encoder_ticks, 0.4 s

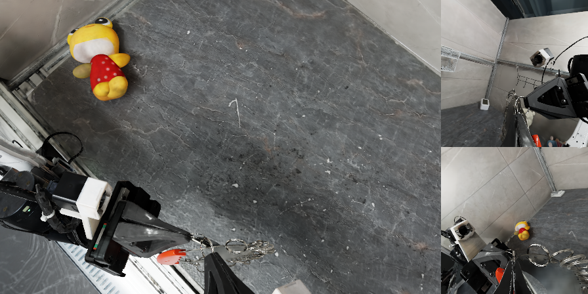R joints 70 45 48 -10 6 35, 124 -16 352, 43 89 -13, 71 -42 -56, 1. L joints -81 48 14 63 -25 -3, 117 37 333, 55 -73 41, -84 -48 26, 2. Camera 145 -2 750, 19 18 -97, 70 -71 0
2845,2559,2592,1929,2113,2448,1,1128,2598,2203,2759,1765,2012,2

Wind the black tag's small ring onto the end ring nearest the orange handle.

2847,2558,2592,1932,2113,2454,0,1120,2605,2225,2772,1748,2006,0
